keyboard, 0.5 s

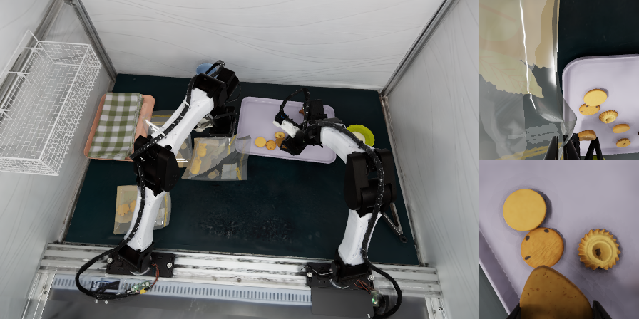R 188 909 547, -41 86 30, 62 2 78, 47. L -16 819 522, 27 96 -1, 17 -4 98, 4. Camera 961, 2 88 47, 100 -2 0

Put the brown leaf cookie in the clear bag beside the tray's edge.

R> a8 r18 s7 q3 x3 L> x4
